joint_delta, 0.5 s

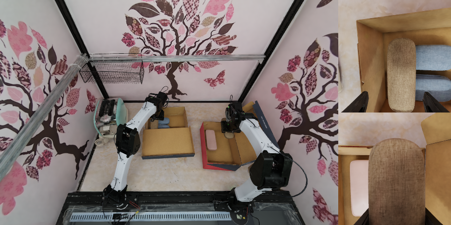R joints 1 95 82 -55 7 0, 382 -318 157, 36 -11 -93, -3 -99 11, 54. L joints -23 131 127 -72 -18 -21, 479 160 130, 33 21 -92, 4 -98 -20, 70. Camera -102 31 887, 64 2 -77, 4 -100 0

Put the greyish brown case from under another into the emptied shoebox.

R491485403575490485493 L500500500500500500501
